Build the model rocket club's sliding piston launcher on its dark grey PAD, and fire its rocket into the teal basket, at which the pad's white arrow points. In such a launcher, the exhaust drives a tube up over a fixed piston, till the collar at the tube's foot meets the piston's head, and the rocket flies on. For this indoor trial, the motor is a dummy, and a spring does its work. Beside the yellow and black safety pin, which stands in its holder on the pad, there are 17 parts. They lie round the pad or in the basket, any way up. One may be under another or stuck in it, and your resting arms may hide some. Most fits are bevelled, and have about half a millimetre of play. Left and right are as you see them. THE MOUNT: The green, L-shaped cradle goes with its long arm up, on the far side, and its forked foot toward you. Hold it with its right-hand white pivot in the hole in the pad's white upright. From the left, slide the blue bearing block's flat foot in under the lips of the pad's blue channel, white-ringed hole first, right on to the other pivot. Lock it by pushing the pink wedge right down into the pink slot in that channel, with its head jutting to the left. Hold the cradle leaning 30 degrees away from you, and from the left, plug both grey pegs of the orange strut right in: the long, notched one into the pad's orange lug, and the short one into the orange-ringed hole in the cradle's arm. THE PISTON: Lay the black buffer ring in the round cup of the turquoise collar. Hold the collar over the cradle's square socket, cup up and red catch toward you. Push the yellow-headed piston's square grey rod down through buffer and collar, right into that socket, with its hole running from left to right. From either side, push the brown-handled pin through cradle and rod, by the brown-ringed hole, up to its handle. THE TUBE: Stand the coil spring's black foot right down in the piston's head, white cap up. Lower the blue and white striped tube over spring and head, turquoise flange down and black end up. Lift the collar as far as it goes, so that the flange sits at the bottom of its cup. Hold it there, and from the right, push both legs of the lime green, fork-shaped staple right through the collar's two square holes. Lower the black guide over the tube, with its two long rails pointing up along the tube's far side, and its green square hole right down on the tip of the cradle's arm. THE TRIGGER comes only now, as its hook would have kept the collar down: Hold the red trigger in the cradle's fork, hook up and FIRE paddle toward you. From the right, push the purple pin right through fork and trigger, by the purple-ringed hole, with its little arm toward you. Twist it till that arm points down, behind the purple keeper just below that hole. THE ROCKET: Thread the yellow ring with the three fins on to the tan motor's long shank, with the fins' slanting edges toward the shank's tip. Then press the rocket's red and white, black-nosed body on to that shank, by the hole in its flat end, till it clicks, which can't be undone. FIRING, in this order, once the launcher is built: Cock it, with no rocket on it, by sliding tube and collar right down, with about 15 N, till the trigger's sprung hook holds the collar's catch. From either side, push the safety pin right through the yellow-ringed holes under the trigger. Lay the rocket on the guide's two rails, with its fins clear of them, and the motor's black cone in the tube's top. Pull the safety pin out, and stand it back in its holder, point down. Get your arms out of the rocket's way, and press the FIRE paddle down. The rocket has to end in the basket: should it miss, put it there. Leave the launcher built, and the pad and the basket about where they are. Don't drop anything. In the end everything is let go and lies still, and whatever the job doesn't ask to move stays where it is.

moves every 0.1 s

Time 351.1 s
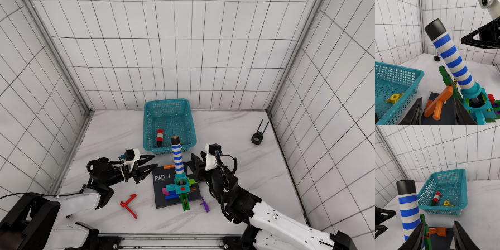C550 R509659349457519588588530536036 L469672350591503542542499409038

R512527490477489519500
R512525489477490520500
R511524487477491520500
R510523486477492521500
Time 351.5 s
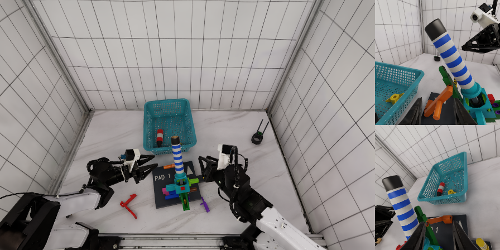C550 R515665349450525583580550533035 L469672350591503542542499409038

R507522484477492521500
R506522483477493521500
R504521481477493521500
R503520481477494522500
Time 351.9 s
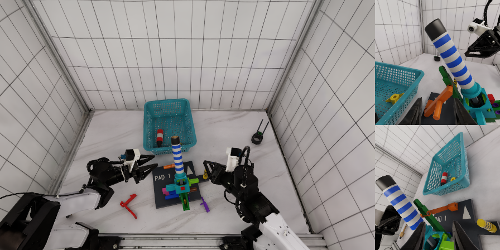C550 R520671346442530576565573521035 L469672350591503542542499409038

R501518481477494522500
R500518481477494522500
R498517481477495521500
R497517481477495521500
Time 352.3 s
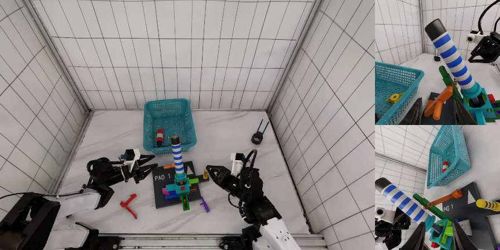C550 R522676342434532568548588505035 L469672350591503542542499409038

R494516482477495521500
R494517483476496520500
R491517484476496520500
R489517485476497519500
